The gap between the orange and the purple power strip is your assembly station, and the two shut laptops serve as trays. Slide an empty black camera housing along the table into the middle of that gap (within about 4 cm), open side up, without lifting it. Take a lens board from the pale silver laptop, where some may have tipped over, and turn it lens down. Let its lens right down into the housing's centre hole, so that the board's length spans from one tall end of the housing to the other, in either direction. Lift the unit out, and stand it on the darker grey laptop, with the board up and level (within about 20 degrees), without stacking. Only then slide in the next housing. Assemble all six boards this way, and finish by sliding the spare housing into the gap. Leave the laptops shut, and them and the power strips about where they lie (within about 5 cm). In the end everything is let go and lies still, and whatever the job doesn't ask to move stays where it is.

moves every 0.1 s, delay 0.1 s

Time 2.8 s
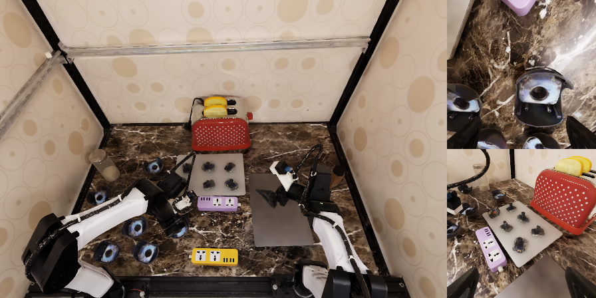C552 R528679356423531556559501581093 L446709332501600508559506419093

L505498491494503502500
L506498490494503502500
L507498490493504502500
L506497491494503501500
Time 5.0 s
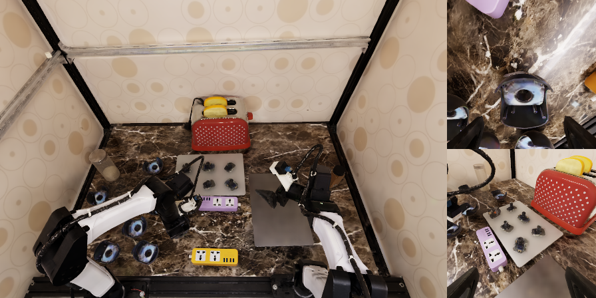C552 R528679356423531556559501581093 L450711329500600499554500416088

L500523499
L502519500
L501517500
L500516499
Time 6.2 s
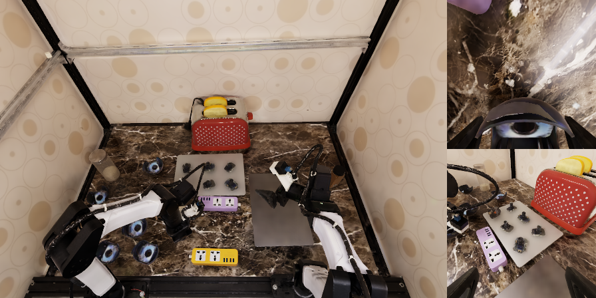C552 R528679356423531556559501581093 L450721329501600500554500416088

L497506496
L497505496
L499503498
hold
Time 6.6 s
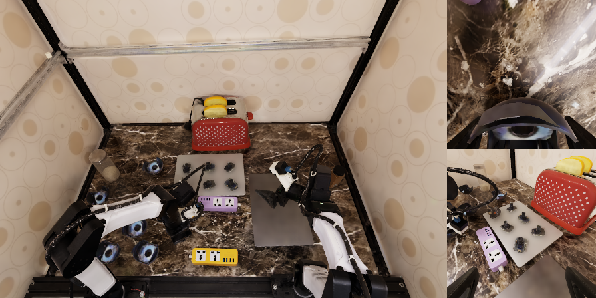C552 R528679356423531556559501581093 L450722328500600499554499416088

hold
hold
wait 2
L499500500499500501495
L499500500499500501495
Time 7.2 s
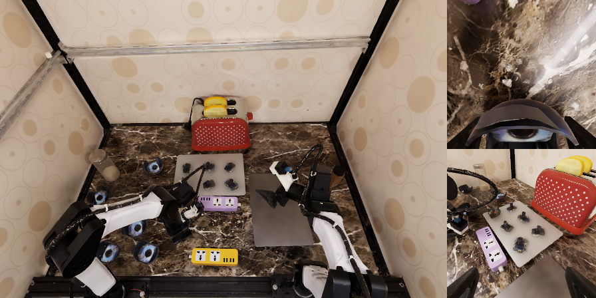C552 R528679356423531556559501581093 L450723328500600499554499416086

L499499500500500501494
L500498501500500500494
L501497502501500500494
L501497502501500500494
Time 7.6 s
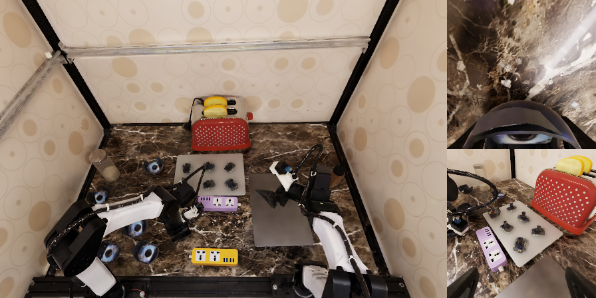C552 R528679356423531556559501581093 L450723328500600499554499416078

L503497502501500500494
L506497502501501500494
L512497503501502499494
L517497503501503500494
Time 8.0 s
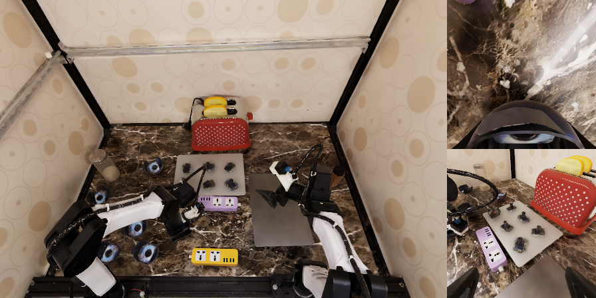C552 R528679356423531556559501581093 L450723328500600499554499416072

L525498504500504500495
L532499504500505500507
L538499503500507500500
L541499502500509500500
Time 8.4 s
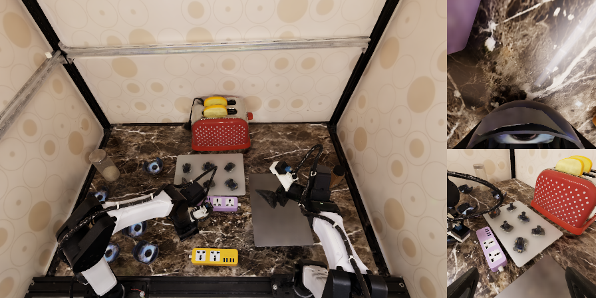C552 R528679356423531556559501581093 L459723329500600499549500413072

L530499501500507500500
L529500501500506500500
L526500500499506501500
L528500500500507501500
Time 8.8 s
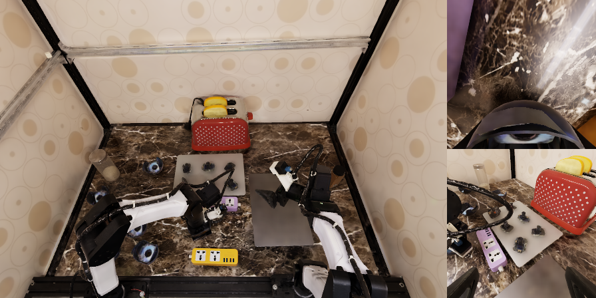C552 R528679356423531556559501581093 L470723329500600500541500409072

L520500499500505500500
L515500499500504500500
L512500500499504501500
L514501501500504501507
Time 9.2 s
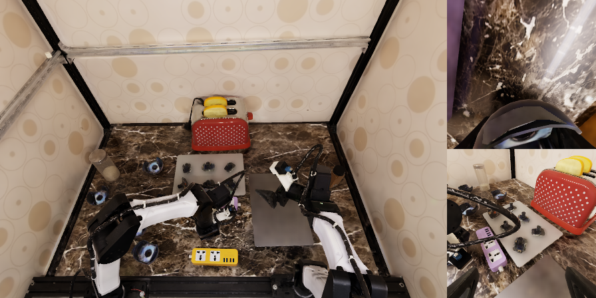C552 R528679356423531556559501581093 L477723329500600500536500407069

L513502500500504500500
L511502499500504500507
L510501500500504501500
L510501501500504500507
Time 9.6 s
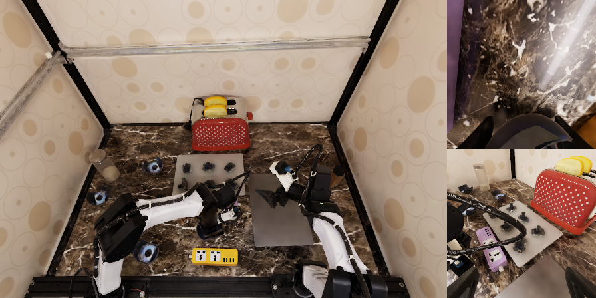C552 R528679356423531556559501581093 L481723329500600500534500406066

L510501501500504500500
L507502500500504501507
L506502500499503501500
L500500500500500500507
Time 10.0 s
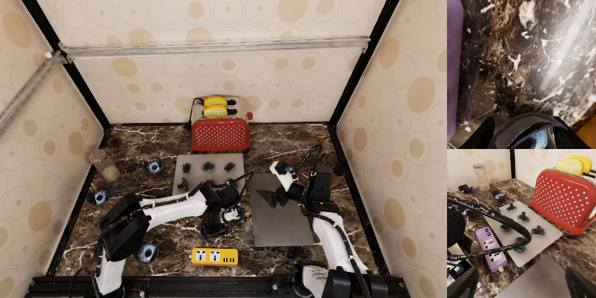C552 R528679356423531556559501581093 L484723329500600500532500405063

L500500500
L500500500500500500507
hold
L500500500500500500507
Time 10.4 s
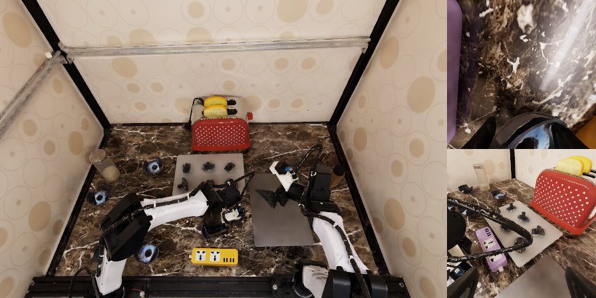C552 R528679356423531556559501581093 L484723329500600500532500405060

hold
L500500500500500500507
hold
L500500500500500500507
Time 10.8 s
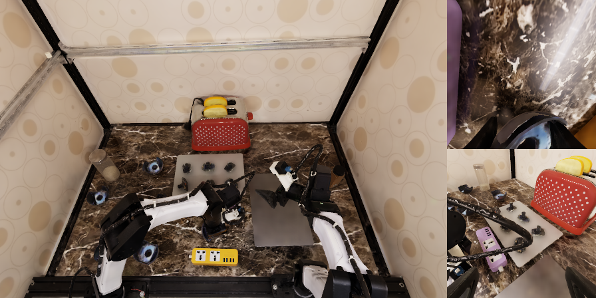C552 R528679356423531556559501581093 L484723329500600500532500405057

hold
L500500500500500500507
hold
L500500500500500500507
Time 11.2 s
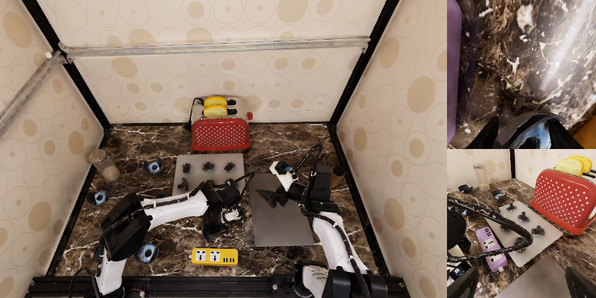C552 R528679356423531556559501581093 L484723329500600500532500405054

hold
L499500500500500500507
hold
L500500500500500500507
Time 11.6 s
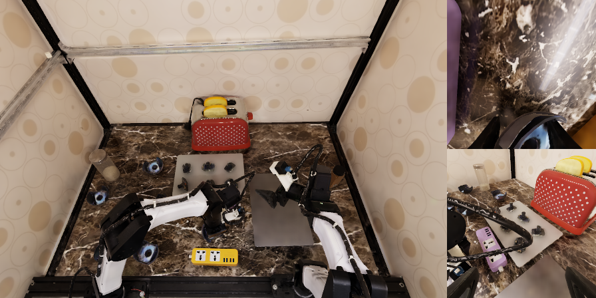C552 R528679356423531556559501581093 L484723329500600500532500405052

hold
L499500500500500500507
hold
hold
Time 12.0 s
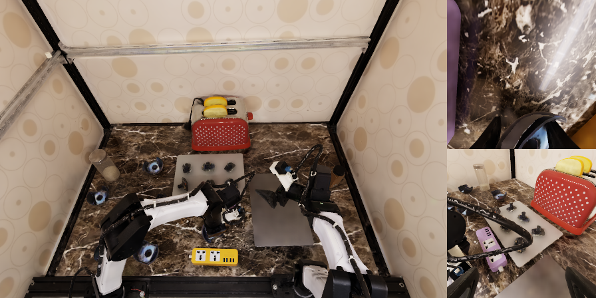C552 R528679356423531556559501581093 L484723329500600500532499405049

L499500500500500500507
hold
hold
L499500500500500500507
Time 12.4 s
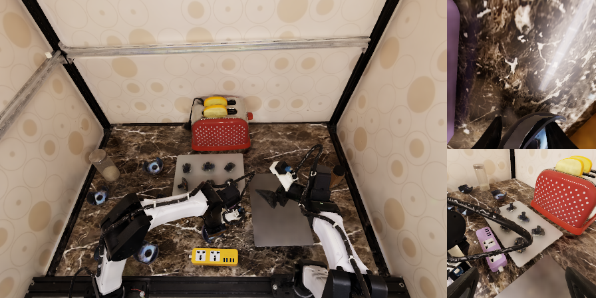C552 R528679356423531556559501581093 L485723329501600499532499405047

hold
hold
L499500500500500501507
hold
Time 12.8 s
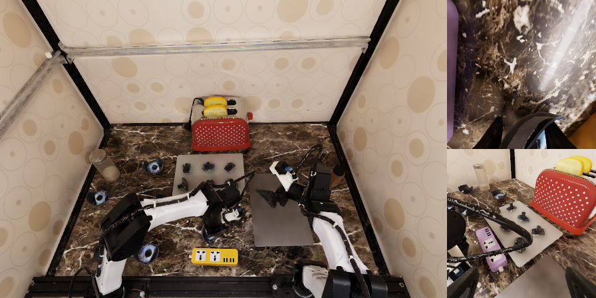C552 R528679356423531556559501581093 L485723328501600499532499405045

hold
L499500501501500500507
hold
hold
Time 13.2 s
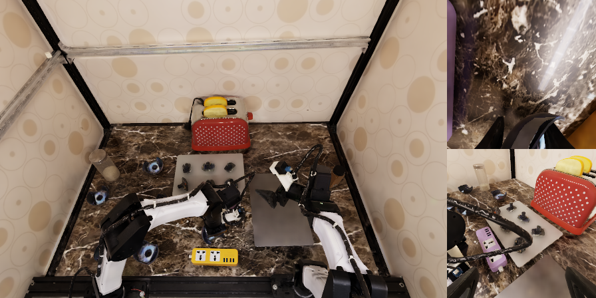C552 R528679356423531556559501581093 L485723328501600499531498405042

L499500501501500501507
hold
hold
L499500501501500500507
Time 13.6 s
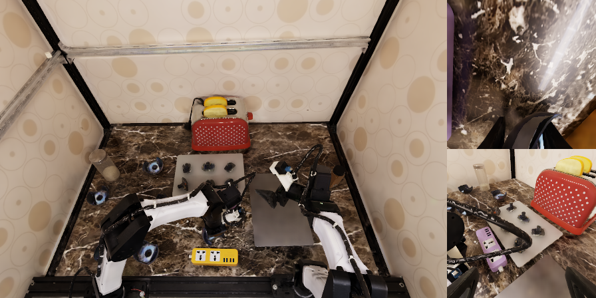C552 R528679356423531556559501581093 L485723328501600499531498405040

hold
hold
L499500502500500501507
L499500501
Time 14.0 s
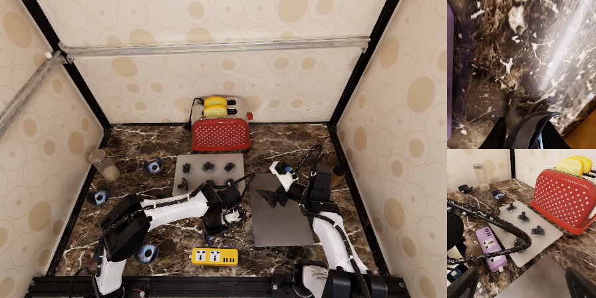C552 R528679356423531556559501581093 L485723328501600499531499405038

L499500501
L499500502
L499500502500500500540
L499500503500500500540
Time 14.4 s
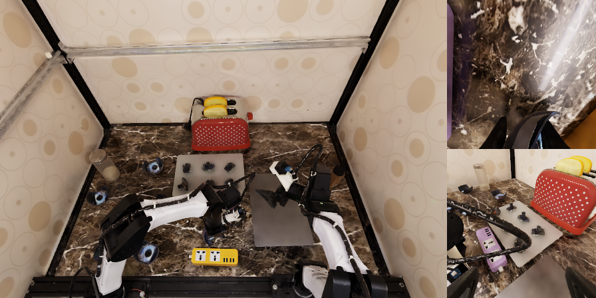C552 R528679356423531556559501581093 L485723328501600500531499405046

L500500502499500499538
L502499500498500499517
L504499498498501498509
L505499498498501498500
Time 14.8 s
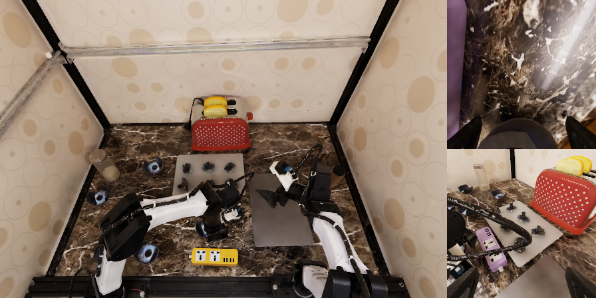C552 R528679356423531556559501581093 L483723330498600502532502405092

L506499499497501497500
L506498499497501497500
L506498499497500497500
L507498498497500497500
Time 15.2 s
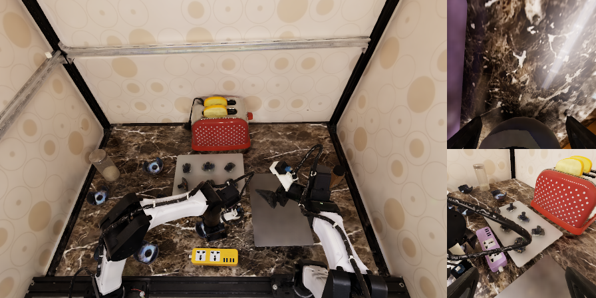C552 R528679356423531556559501581093 L482723330498600502532502405092

L508498498498501496500
L508498498498501496500
L509498498498501496500
L508498499498500497500
L507499499498500497500
L505500498
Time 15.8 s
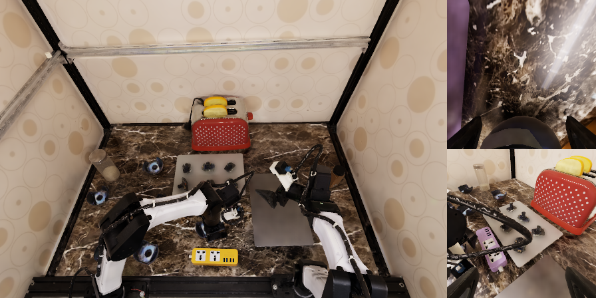C552 R528679356423531556559501581093 L483722330499600502531502405092

L502502497
L500502498
L499502499
L499502500
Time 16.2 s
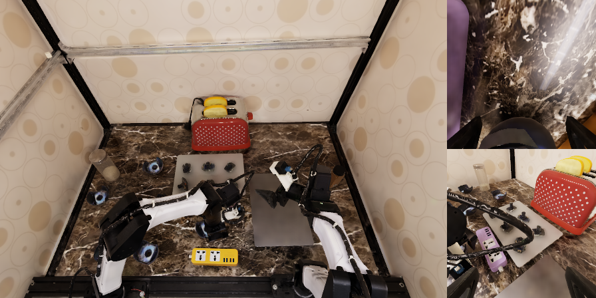C552 R528679356423531556559501581093 L484722330500600500531500405092

L499502500
L499502500
hold
hold
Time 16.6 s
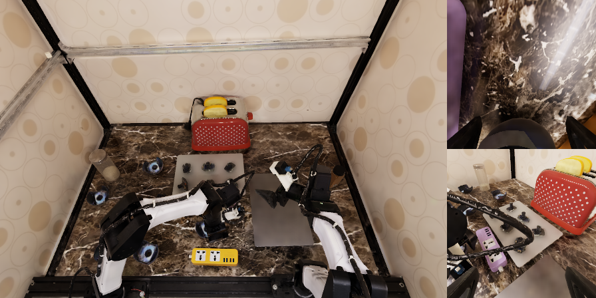C552 R528679356423531556559501581093 L484722330500600500531500405092

hold
L493501499500498500500
L489501498500496500500
L485502497500495501500
L490497498500495500500
L493493500502495498500
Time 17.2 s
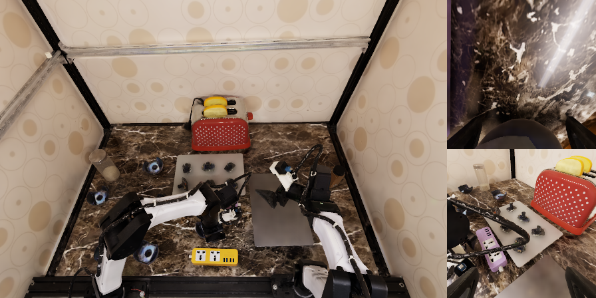C552 R528679356423531556559501581093 L481724329498600498533499406092

L491493499501495498500
L489493498501494499500
L489493498501494499500
L489494497501494499500
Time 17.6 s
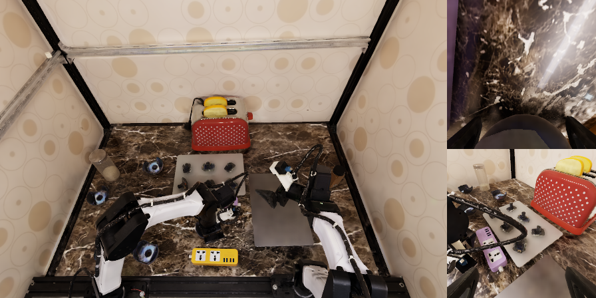C552 R528679356423531556559501581093 L479724329498600498536499407092

L491494497501495499500
L494493498501496499500
L497493499501497499500
L497493499
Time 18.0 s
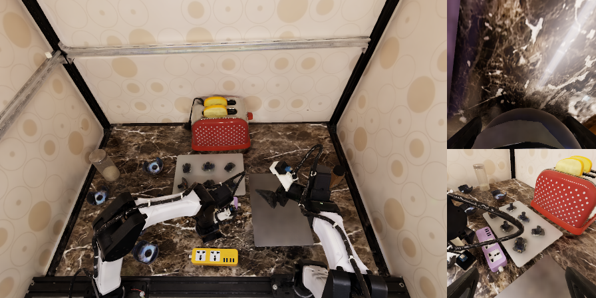C552 R528679356423531556559501581093 L477725329498600498539499408092

L497493499
L498493499
L498494499
L500494499
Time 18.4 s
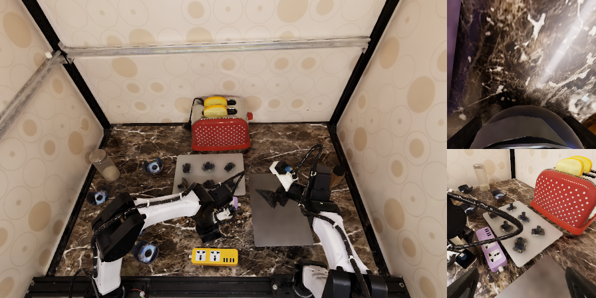C552 R528679356423531556559501581093 L477724329498600498540499408092

L500497500
hold
hold
hold
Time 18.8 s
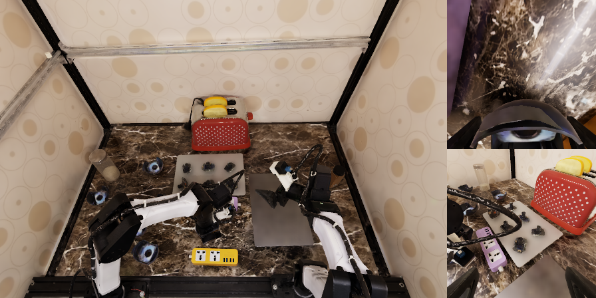C552 R528679356423531556559501581093 L477723329500600499541500409092

L500501499500501500495
L500501500500501500495
L500500500500501500491
L500500500500500500491
L500500500500500500491
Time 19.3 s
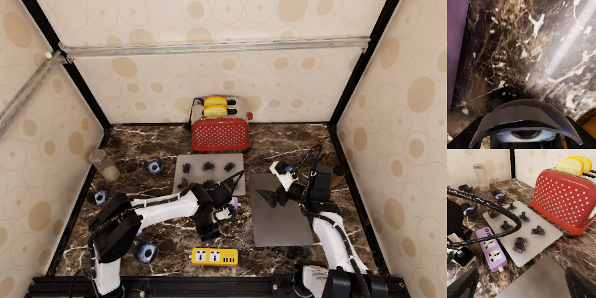C552 R528679356423531556559501581093 L476723328499600499541499409083

L500499500500501500491
L501499500500501500491
L503499500500501500491
L505499500500502500491
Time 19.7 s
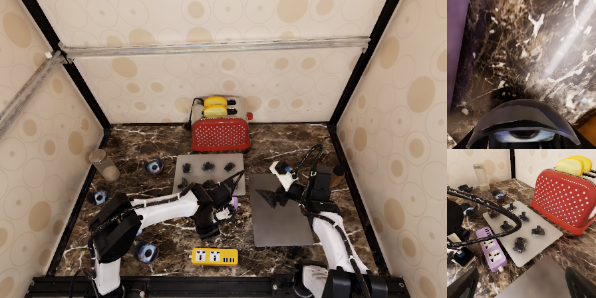C552 R528679356423531556559501581093 L477723328499600499541499409072

L508499501500503500495
L513499501500505500495
L516499501500506500495
L515502500500506500506
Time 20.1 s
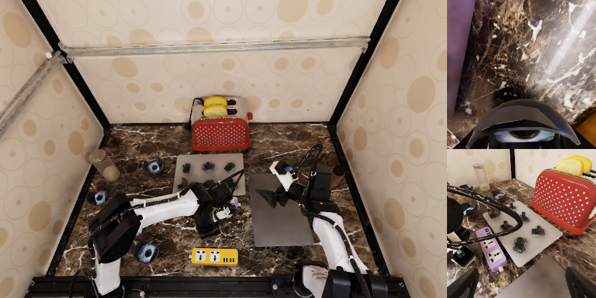C552 R528679356423531556559501581093 L478721329500600500540500408071

L512506497499506501500
L511508497499506502500
L513507499499506502500
L514507499499507501500
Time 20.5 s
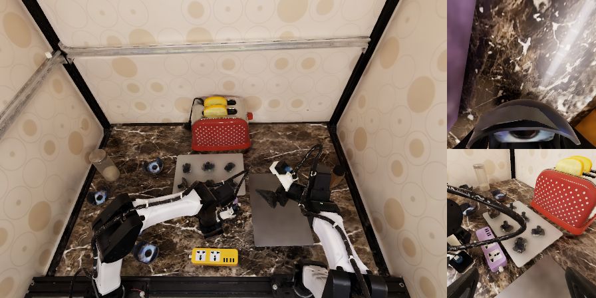C552 R528679356423531556559501581093 L481721329501600500536500407071

L512507499499506501500
L508507498499505502500
L506507498499503502500
L505506498499503502500
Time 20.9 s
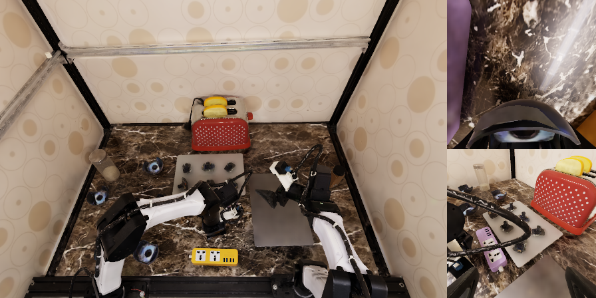C552 R528679356423531556559501581093 L483721330501600500532500405071

L505506498
L505506498
L505506498
L503506498
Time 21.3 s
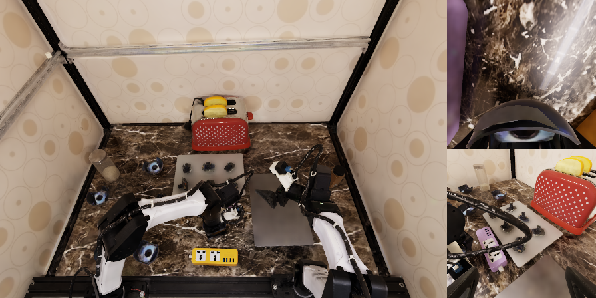C552 R528679356423531556559501581093 L484722329500600500531500405071

L501503500
hold
hold
hold
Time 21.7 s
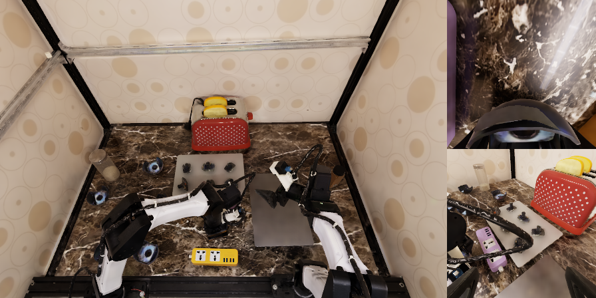C552 R528679356423531556559501581093 L484723329500600499530499404071

hold
hold
L500500500500499500522
L500499500500499500522
L500492500500499500514
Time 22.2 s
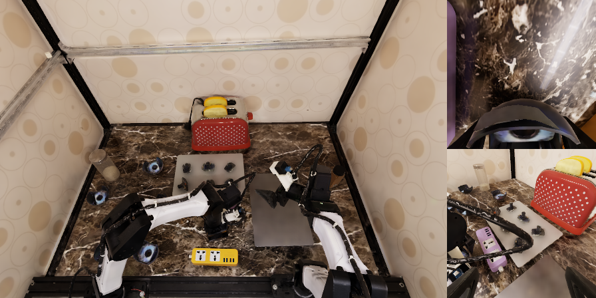C552 R528679356423531556559501581093 L484723329500600499530499404086

L500485500
L495472502501498498500
L489461503503496496500
L479456507506491492500
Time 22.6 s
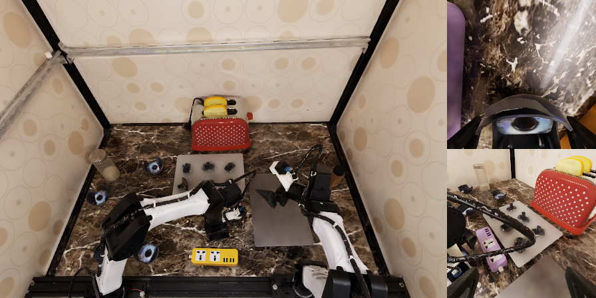C552 R528679356423531556559501581093 L485720329499600499530499404092

L472453513509487487500
L468464523510483485500
L472476532511481484500
L482486541512481483500
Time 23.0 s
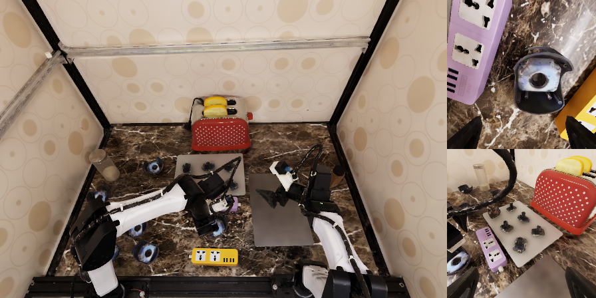C552 R528679356423531556559501581093 L476707333509599507540502409092

L488490545513481482500
L497490537511486485500
L501489539512487483500
L504488542513486482500
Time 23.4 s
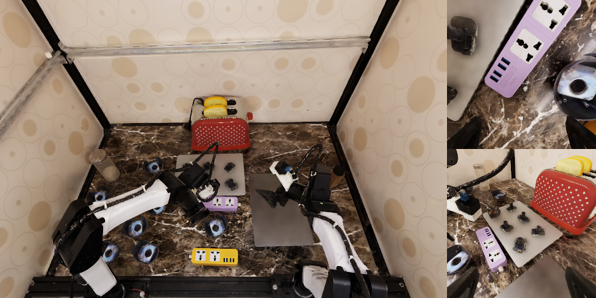C552 R528679356423531556559501581093 L469707344517597518556505417092

L502489534511488484500
L506489538512487483500
L511490537512487483500
L511491535512488483500
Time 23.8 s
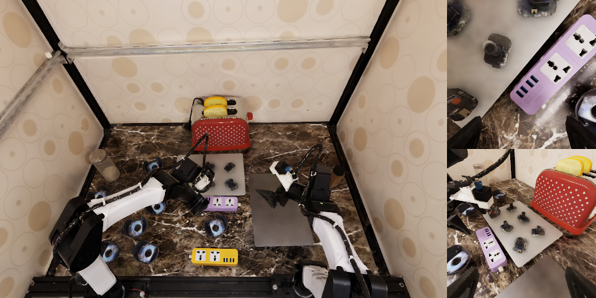C552 R528679356423531556559501581093 L469707354524593528566505425092

L511494533511489485500
L510498529509490487500
L509500526507491488500
L507501523506492490500
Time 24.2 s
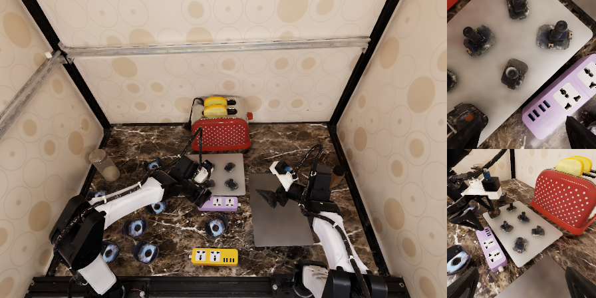C552 R528679356423531556559501581093 L471706363531587539574504432092

L505501520506493491500
L504500516505494493500
L503500514505494493500
L503500514505494494500
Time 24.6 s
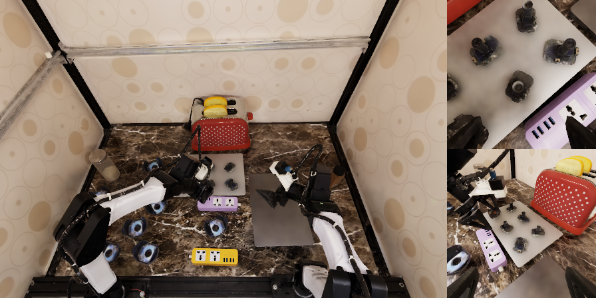C552 R528679356423531556559501581093 L473707367534584543577502436092

L502500515505494494500
L501500515504495494500
L500500512504496495500
L499499510503496496500
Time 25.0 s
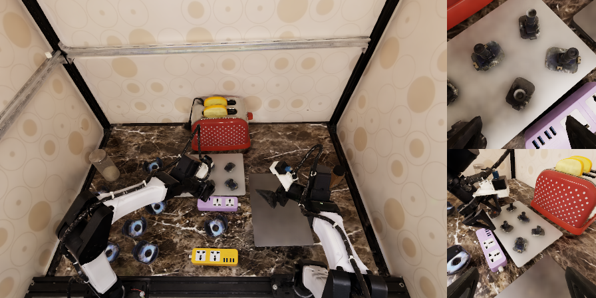C552 R528679356423531556559501581093 L474707369535582546579500439092

L500498507503497496500
L499499506503498497500
L499499506503498497500
L499499505502498497500
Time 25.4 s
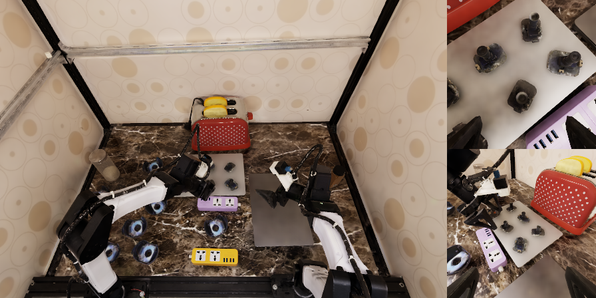C552 R528679356423531556559501581093 L474707370536581547580500439092

L499499505502498498500
L500498504
L500499502
hold
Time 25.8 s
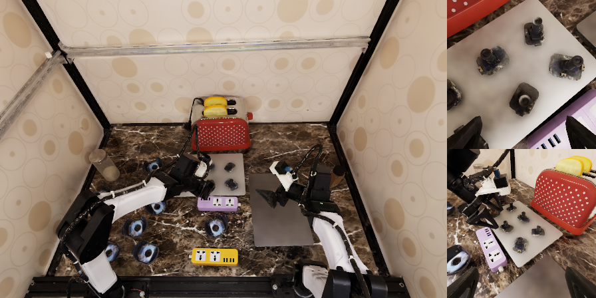C552 R528679356423531556559501581093 L474707371536580548580499441092

hold
hold
hold
L503506504500500500491
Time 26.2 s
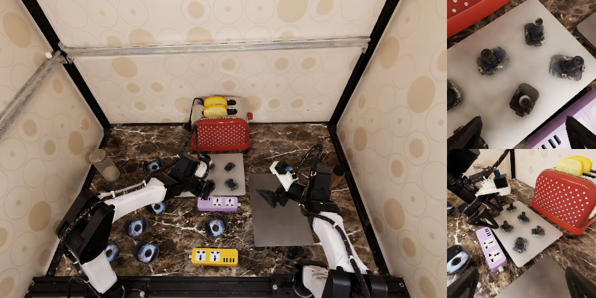C552 R528679356423531556559501581093 L474707371536579549581499441092

L506512507500500500491
L509516509500500500482
L507511507500500500482
L509505508501500499482
